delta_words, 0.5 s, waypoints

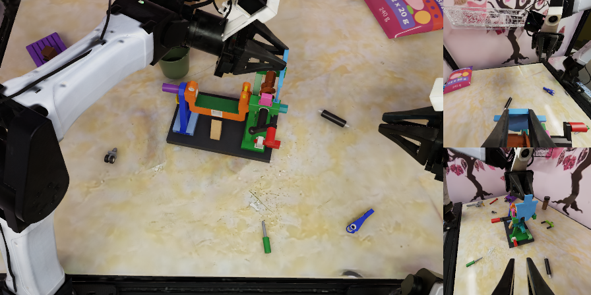R 245 478 248, -84 30 45, 48 0 88, 18. L 84 467 365, 95 25 -19, -20 2 -98, 25. Camera 712, -1 91 41, 100 1 0

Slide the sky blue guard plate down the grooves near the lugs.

R right 0 tipaway 0 L down 15 away 1 tipaway 0 close 25
